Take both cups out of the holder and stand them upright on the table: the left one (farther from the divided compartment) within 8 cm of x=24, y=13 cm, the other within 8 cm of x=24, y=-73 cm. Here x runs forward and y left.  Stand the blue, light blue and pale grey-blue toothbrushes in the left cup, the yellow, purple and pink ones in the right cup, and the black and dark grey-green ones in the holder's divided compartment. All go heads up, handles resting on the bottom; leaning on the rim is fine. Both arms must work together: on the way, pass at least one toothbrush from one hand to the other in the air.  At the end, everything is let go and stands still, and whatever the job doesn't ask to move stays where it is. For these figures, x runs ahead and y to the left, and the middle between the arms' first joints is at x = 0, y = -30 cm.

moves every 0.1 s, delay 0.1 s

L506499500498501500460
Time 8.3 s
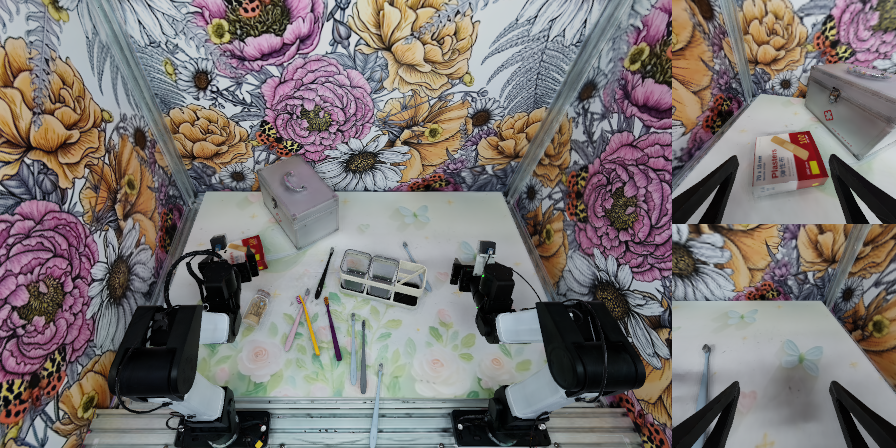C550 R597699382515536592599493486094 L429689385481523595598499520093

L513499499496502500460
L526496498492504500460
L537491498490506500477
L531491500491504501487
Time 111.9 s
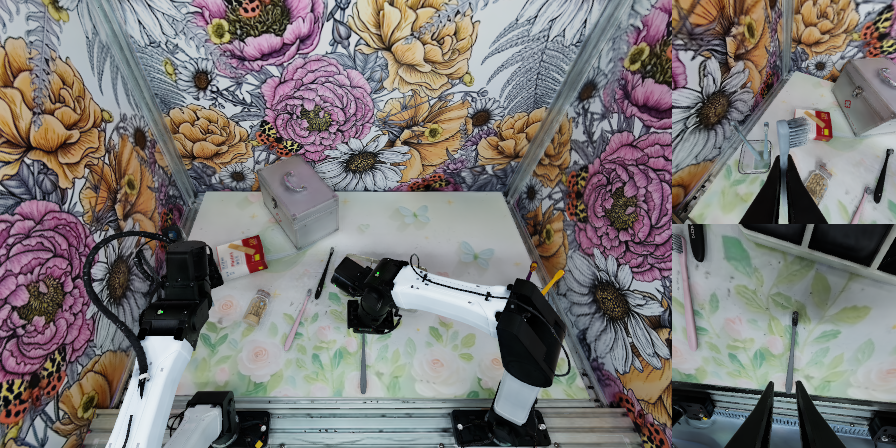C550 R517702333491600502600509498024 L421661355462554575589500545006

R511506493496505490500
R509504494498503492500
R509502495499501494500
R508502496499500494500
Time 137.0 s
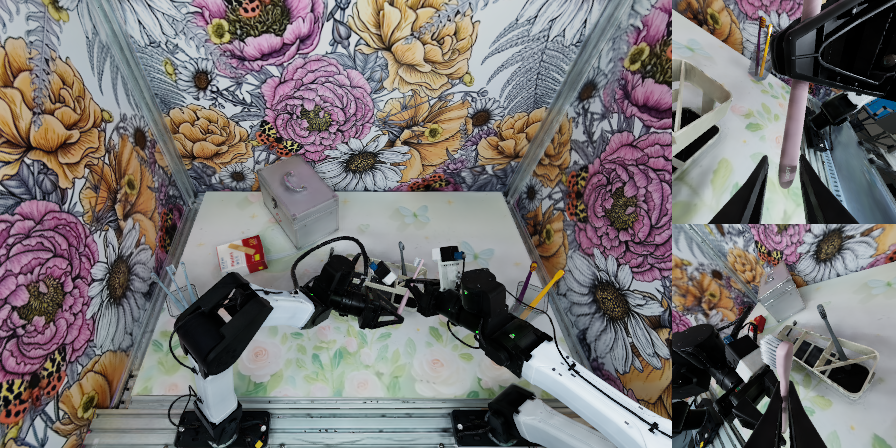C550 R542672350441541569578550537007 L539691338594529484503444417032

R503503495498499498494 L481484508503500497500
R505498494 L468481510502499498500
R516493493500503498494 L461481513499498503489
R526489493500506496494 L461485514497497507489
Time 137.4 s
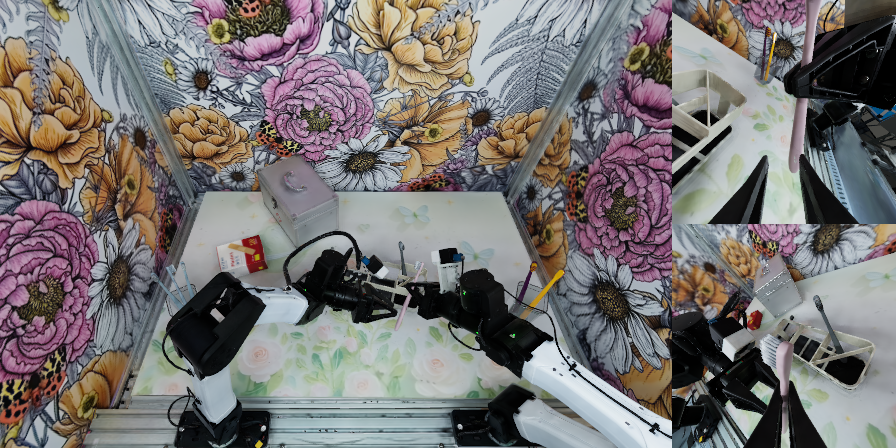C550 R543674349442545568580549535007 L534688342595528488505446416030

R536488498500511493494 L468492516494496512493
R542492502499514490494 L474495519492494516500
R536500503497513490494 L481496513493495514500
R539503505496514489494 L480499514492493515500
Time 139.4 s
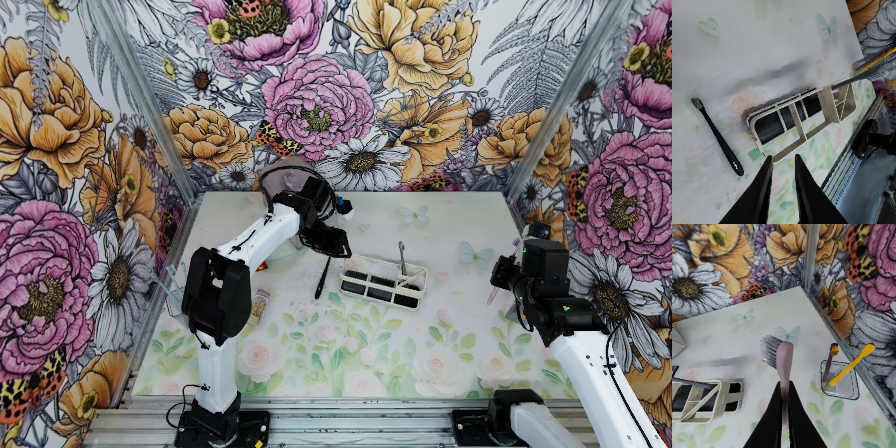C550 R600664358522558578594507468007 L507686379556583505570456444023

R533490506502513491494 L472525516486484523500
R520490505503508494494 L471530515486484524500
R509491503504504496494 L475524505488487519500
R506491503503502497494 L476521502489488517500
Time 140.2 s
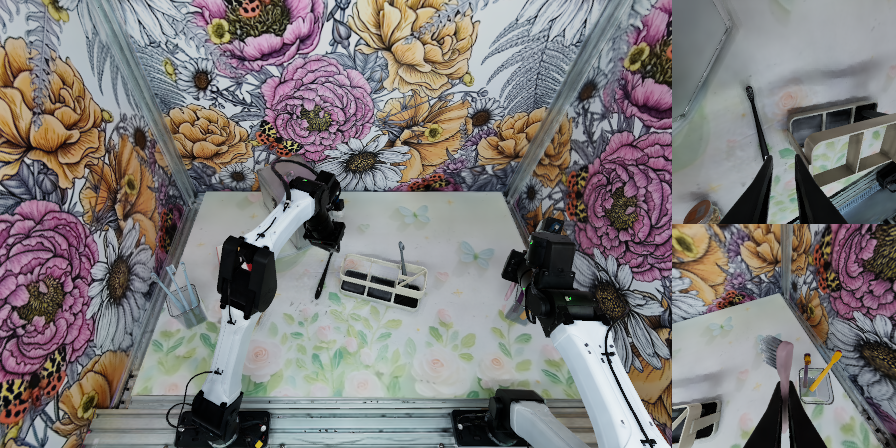C550 R609662360536556575590499457007 L499698391527596502590475464023

L484510497492492510500
L485508497493493509500
L486508497493493509500
L486509496493493509500
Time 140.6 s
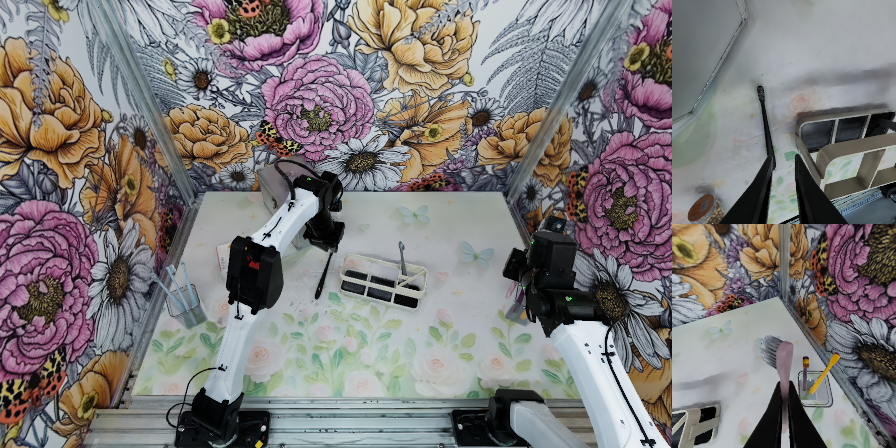C550 R610661360537554575590499456007 L498701393520598500593481469023

R499502499 L486509497494493509500
R499502499 L487508495494494508500
R500502499 L488505494494495506500
R499502499 L490503493495496505500
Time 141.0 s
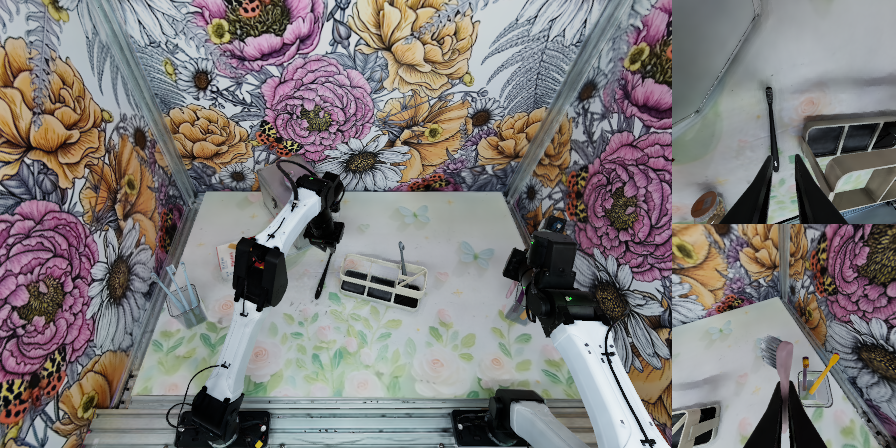C550 R610661360537554575590499456007 L496703394515599499595485473023

R499502499 L491502492495497504500
R499502499 L491502493496497504500
R499502500 L492502494496497504500
R499502500 L493502495497497503500
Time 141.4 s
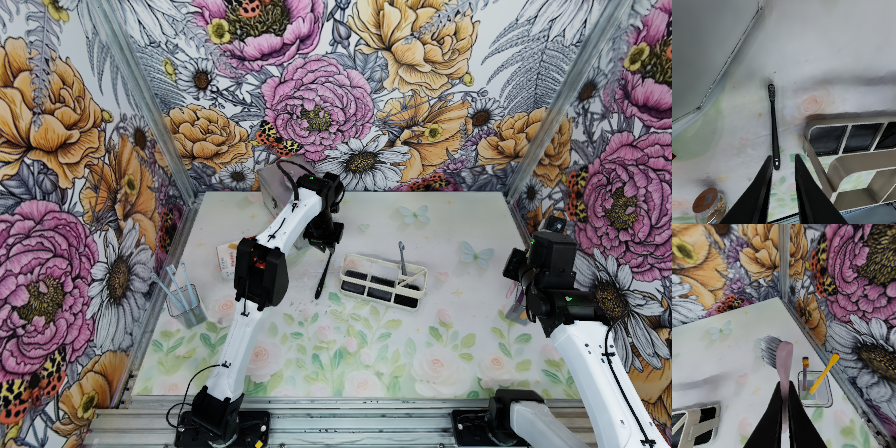C550 R610661360537554575590499456007 L495703394514599497596486474023

R500502500 L495501497498498502500
R500502499 L496501497
R500502500 L497501498
R500502500 L498501499
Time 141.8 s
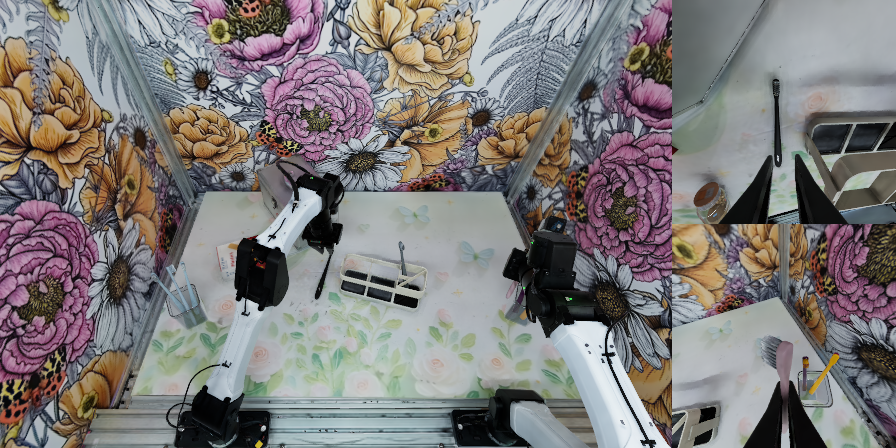C550 R610661360537554575590499456007 L494703393511599496596488476023

hold
hold
L501498500
L501497501
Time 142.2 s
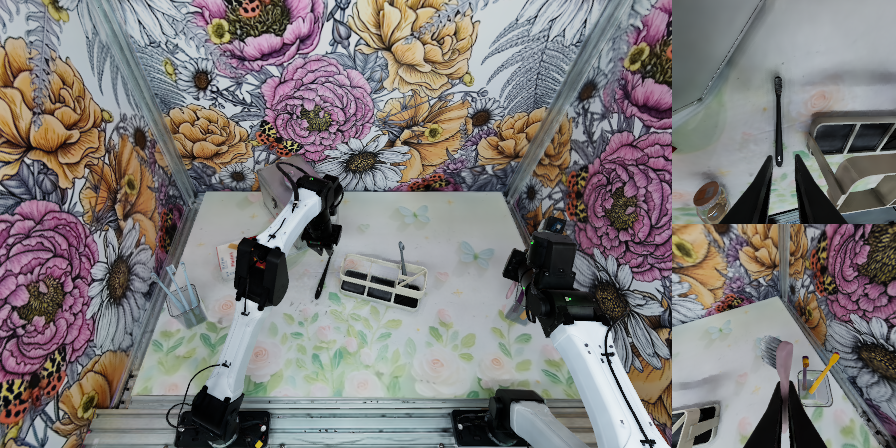C550 R610661360537554575590499456007 L494704392511599495597488477023

L501496502
L502496502
L502496502
L501496502
L501496502
L501496501
L501496501
L501496501
L501496501
L501496501
L501496500
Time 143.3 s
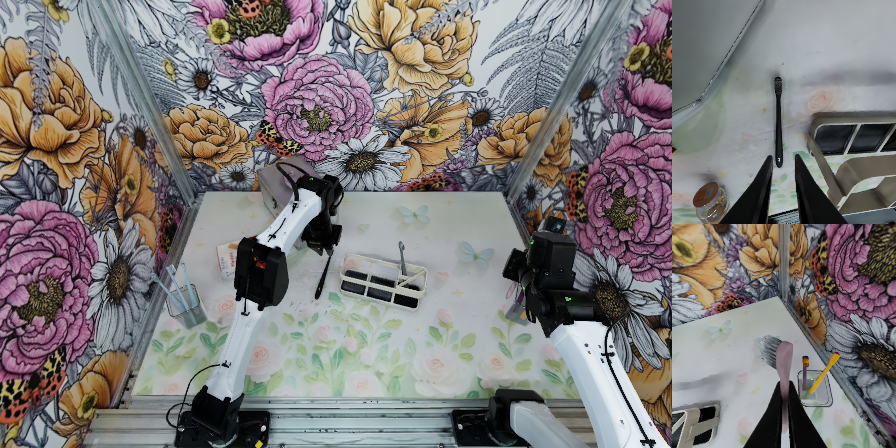C550 R610661360537554575590499456007 L494704392511599495597488477023

L500498500
hold
hold
hold
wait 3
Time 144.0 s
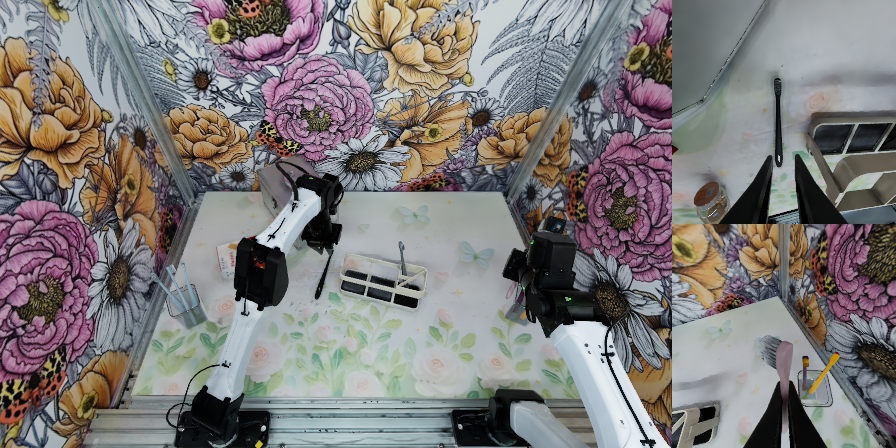C550 R610661360537554575590499456007 L494704393511599496596488477023

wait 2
L500502500501500499500
L500504501504500499500
L500510505508500498500
L501514511514500496500
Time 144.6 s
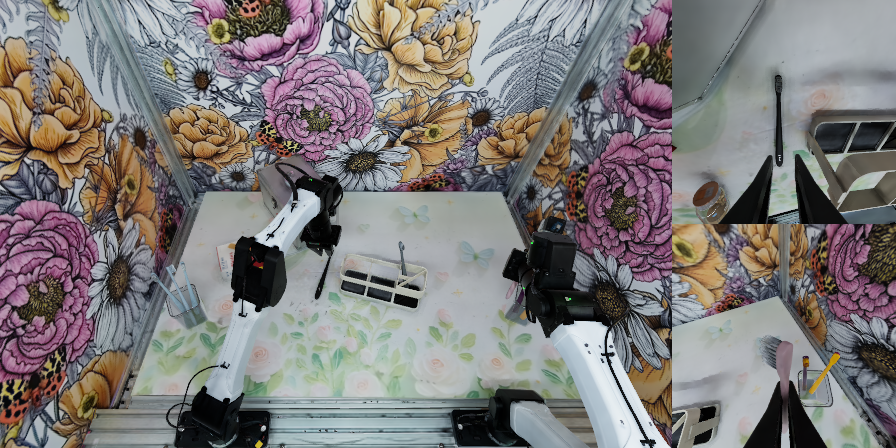C550 R610661360537554575590499456007 L493704391511599496596488477023

L503523516515500496500
L505527521515500496500
L507524523513500497500
L507522520510500498500
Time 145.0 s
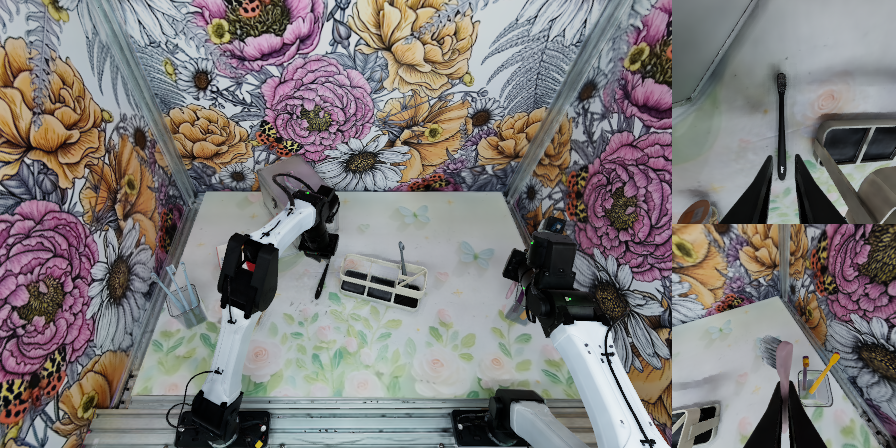C550 R610661360537554575590499456007 L492711391514599504596487476023

L505518515507500499500
L505517511505500499500
L503518507
L502519505
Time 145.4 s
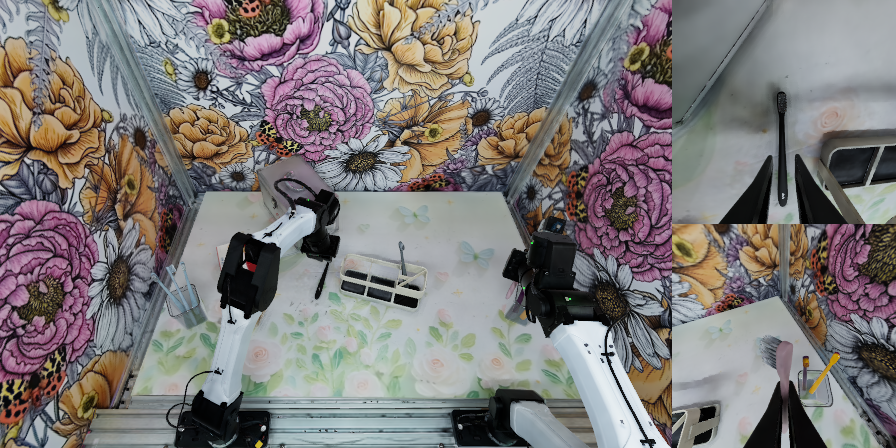C550 R610661360537554575590499456007 L494715394516598510596487475023

L502519503
L501520502
L501523501
L501523501
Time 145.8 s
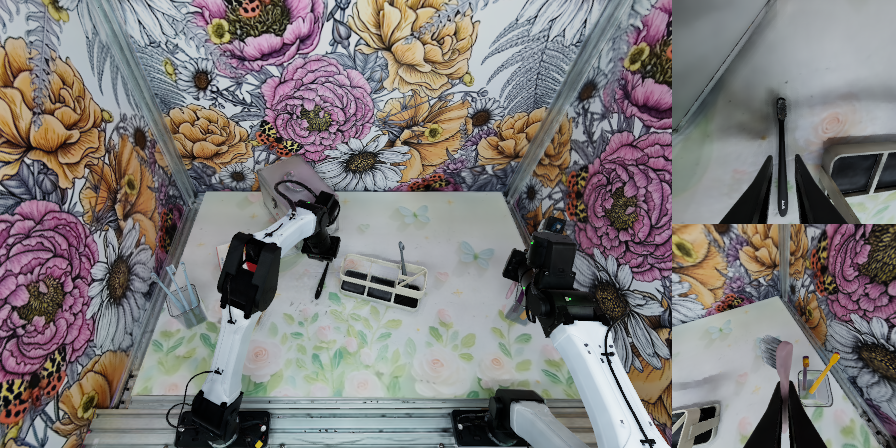C550 R610661360537554575590499456007 L494716395517598512596486475023

L501522500
L500522499498500502500
L500522497497500503500
L499522497497500503500
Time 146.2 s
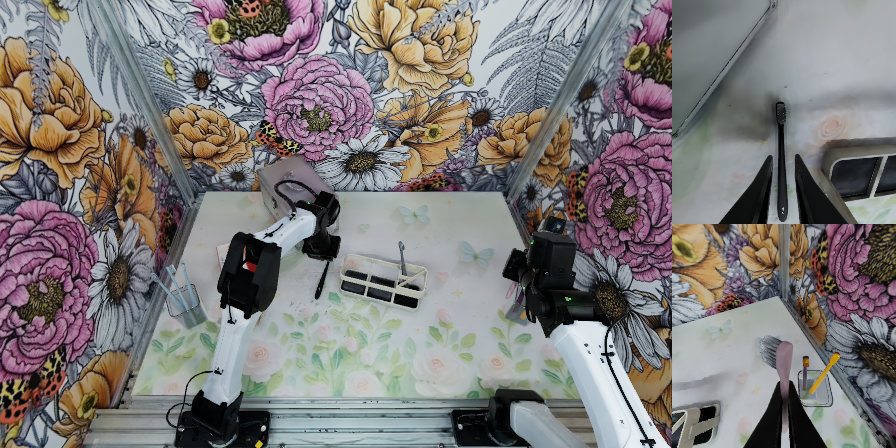C550 R610661360537554575590499456007 L494717396518597514596486474023

L499521497497500503500
L500522497497500503500
L500520497497500502500
L499515497
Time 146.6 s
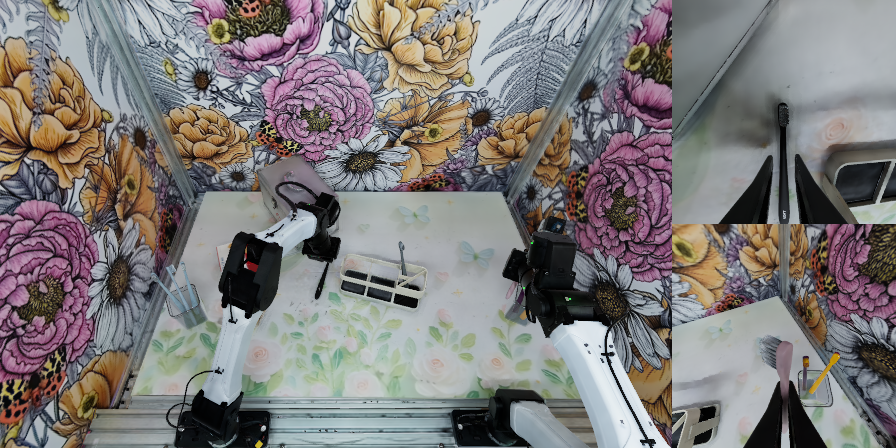C550 R610661360537554575590499456007 L494719396516598513596487475023

L499506499
hold
hold
R504500500 L501501500500500500477
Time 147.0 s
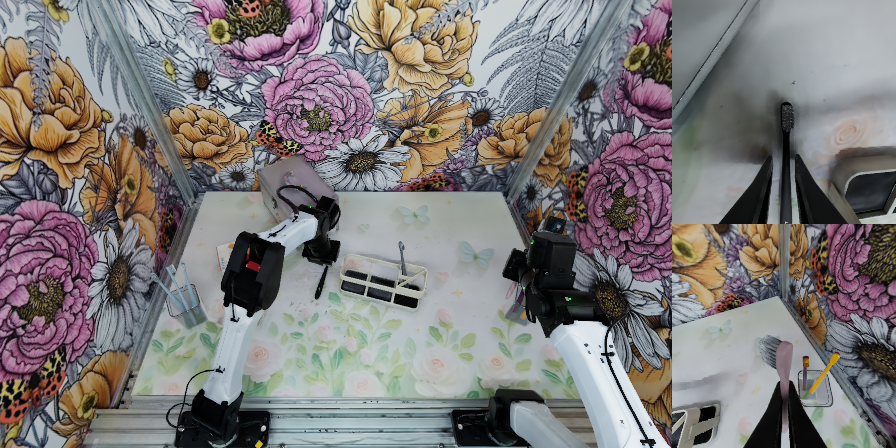C550 R610661360537554575590499456007 L494722396516598511596488475023

R509499501502500499494 L501501500500500500477
R522498503505499497494 L501501500500500500493
R530496506507498496494 L500500500500500500494
R536492508510497495494 L500499499500500500494
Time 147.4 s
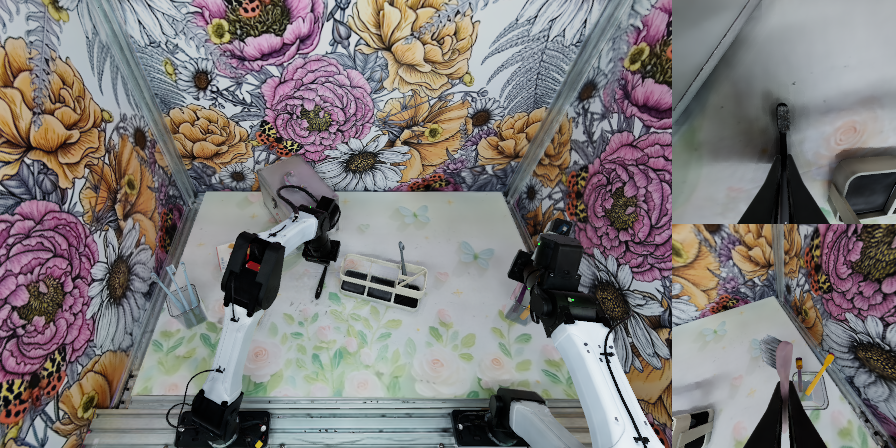C550 R615663359540554574588499453007 L494722396515598511596488475007

R535488511513495493494 L500497498
R522488512511493494494 L500497498
R514495512509492494494 L499492496
R510500511509492494494 L499488493
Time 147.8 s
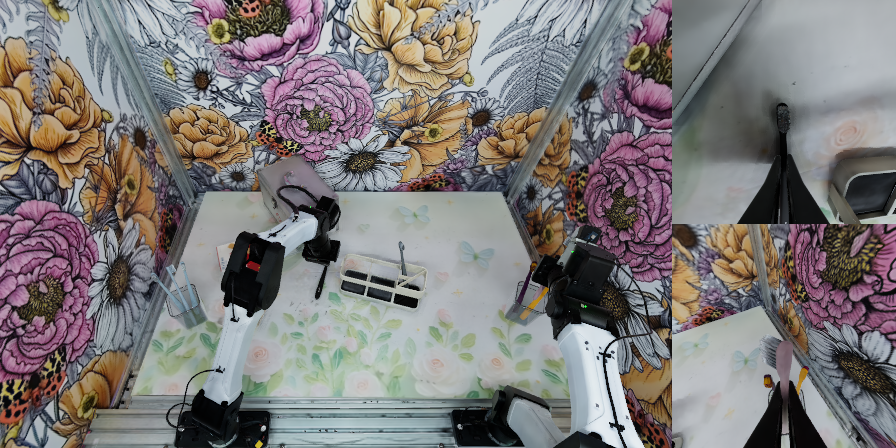C550 R629664359544547577587500450007 L494722396515598511596488475007

R505512507507494495494 L500479489501502500494
R502519503506496496494 L501469486502503499494
R496519502505496497494 L505455485506507497494
R496517501505497497494 L510443485509510496494
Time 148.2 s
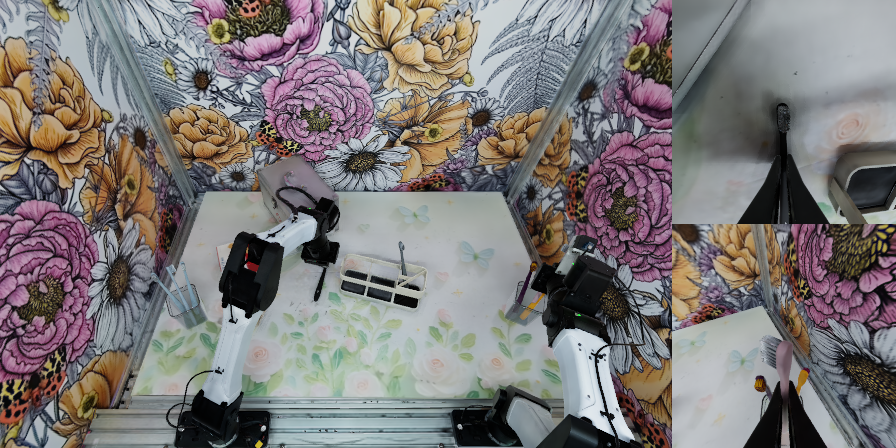C550 R630672360541545579589500454007 L493721393515598511596488475007

R498508501506498497494 L512442488511511495494
R498505501506498496494 L514441489512512494494
R499505501506498496494 L514444487512513494494
R498509500505498497494 L514443486512515493494
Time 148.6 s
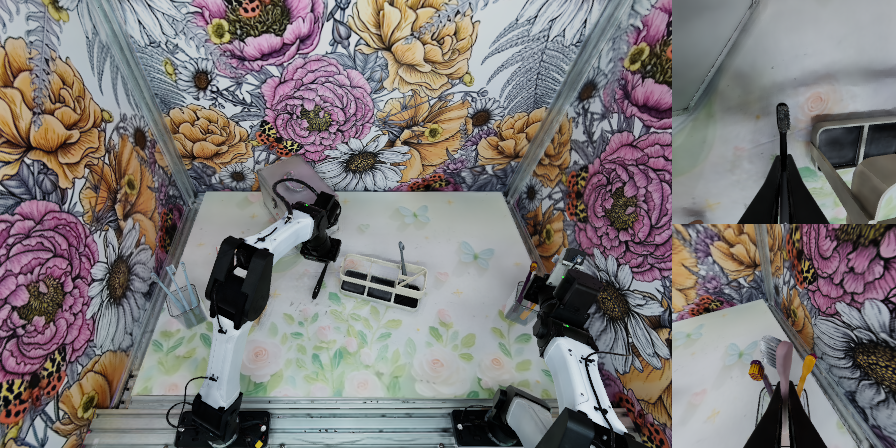C550 R629681359541544580589500455007 L495708389518597516593488466007

R499503501505498497494 L512453491510512494494
R499502503504498497494 L516452490511512493494
R500503503504499497494 L518451487511512492494
R499509502503499497494 L522448483512514491494
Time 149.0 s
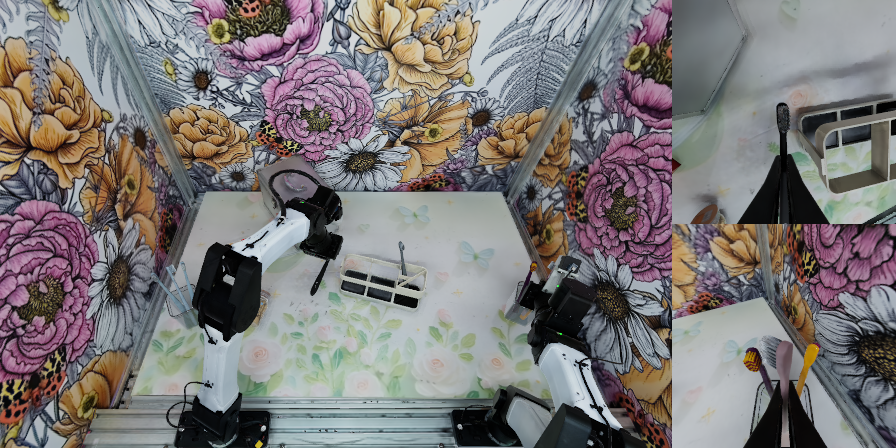C550 R629685358541542581589501455007 L497698386523595522589488457007

R499510502503499498494 L529444482513513489494
R500505503503499498494 L534445481514511488494
R500501504504499497494 L535450481513510487494
R500497504504499497494 L538456481512508487494
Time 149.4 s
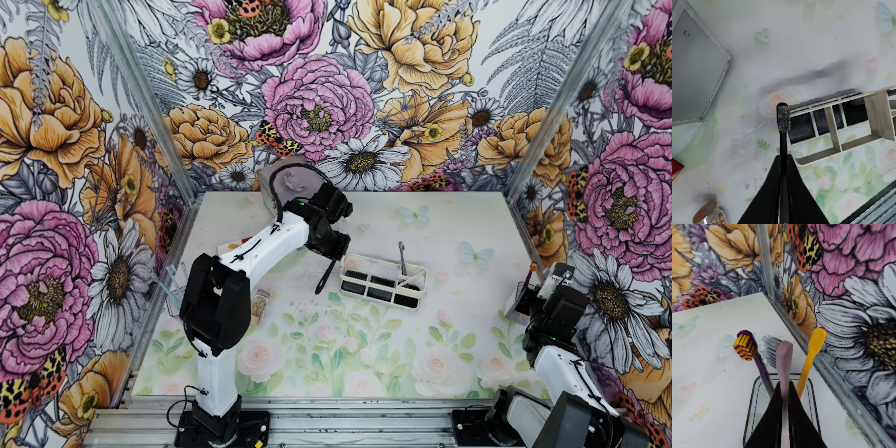C550 R629691357540543581589501455007 L504687381531591528584488447007

R500495503503499498494 L541458482512506486494
R500493503503499498494 L543459483512505486494
R500493503502499498494 L532464488510503488494
R500494503502499498516 L532464490511504489494
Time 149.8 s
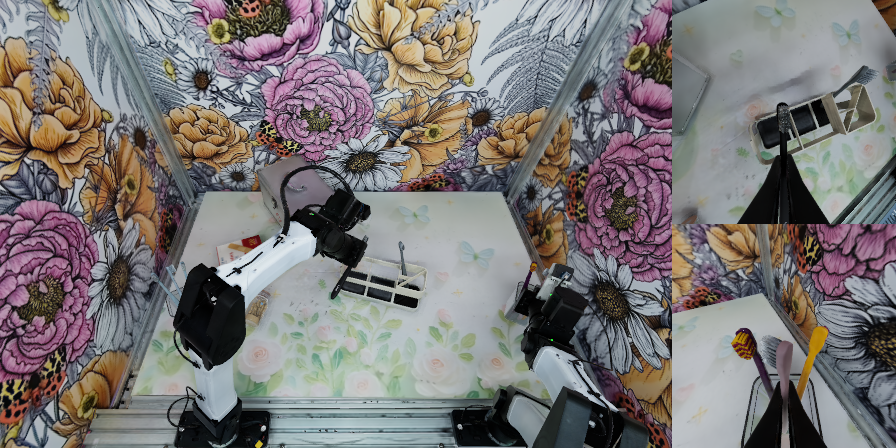C550 R629691357541541581589500455007 L515681374541586532578485440007

R500494503502499498516 L534464490512505490494
R500495502501499499512 L540463487514506490494
R499497502 L532465489512505491494
R499498501 L532465490513506492494
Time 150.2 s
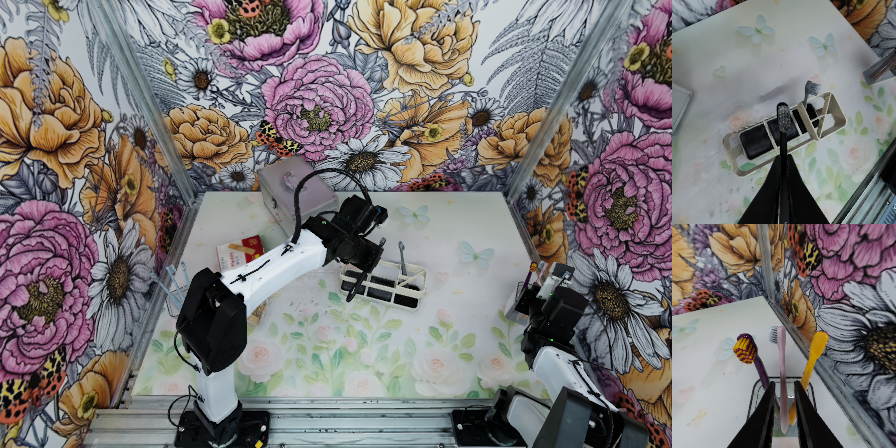C550 R629690358541540582590500455021 L526678370547581534574485434007

R499498501 L533464491514506493494
R500498501 L539462490516507493494
R500498501 L533464493513506493494
R500498501 L536464494514507492494
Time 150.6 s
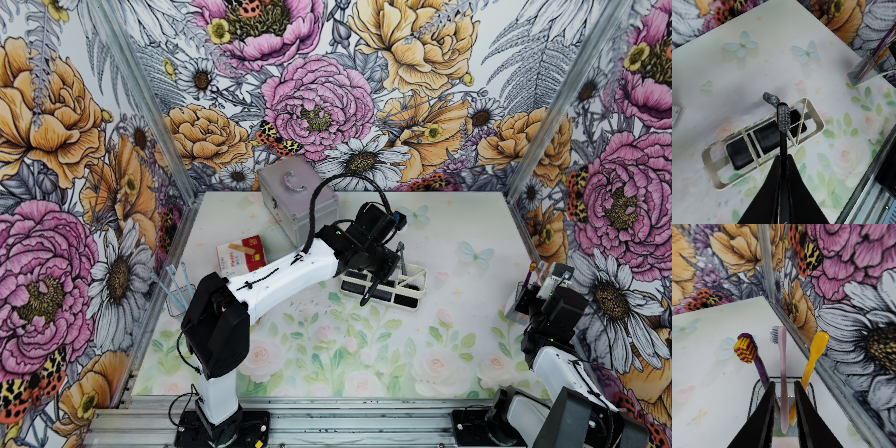C550 R629690358541540582590500456021 L535675364551578537569489429007

R500498501 L537468496514507493494
L539472496514507494494
L536473495512507494494
L532472496511506494494
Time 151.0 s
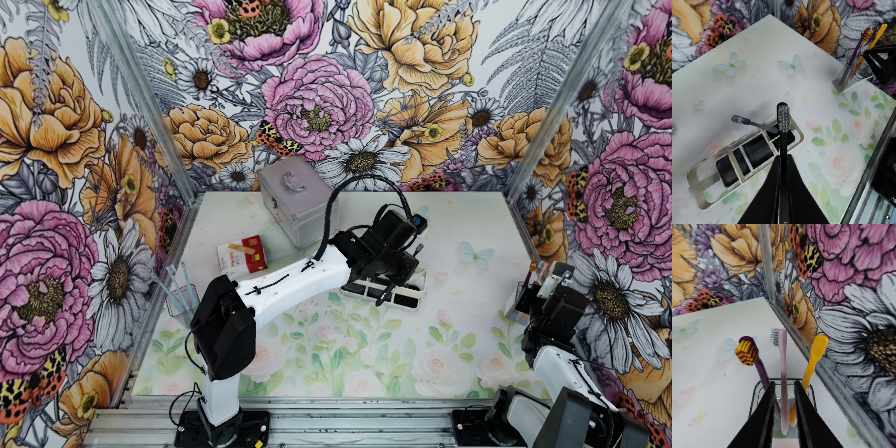C550 R629690358540540582590500456021 L545672361555573540564493423007

L526472499510504494494
L524472500510503494494
L522474499509503494494
L519476499508503494494
